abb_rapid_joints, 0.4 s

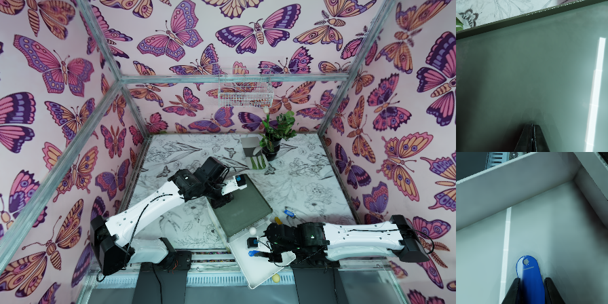R joints 83 48 25 -29 -5 -7, 12 -62 94, -3 63 -78, 100 4 0, 24. L joints -48 72 69 -54 17 26, 177 36 223, 13 -58 -80, -98 -21 -1, 0. Camera -153 47 902, 64 0 -77, -1 -100 -1
T_ROB_R: MoveAbsJ [83.4,47.7,25.1,-29.2,-4.9,-7.2], vmax, fine, tool0;
T_ROB_R: g_MoveTo 23.6;
T_ROB_L: MoveAbsJ [-47.8,72.5,69.0,-54.0,16.5,25.9], vmax, fine, tool0;
T_ROB_L: g_MoveTo 0.0;

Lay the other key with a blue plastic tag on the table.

T_ROB_R: MoveAbsJ [83.3,47.8,28.2,-32.4,-5.0,-7.3], vmax, fine, tool0;
T_ROB_R: g_MoveTo 19.8;
T_ROB_L: MoveAbsJ [-47.9,72.5,68.8,-55.4,16.0,25.5], vmax, fine, tool0;
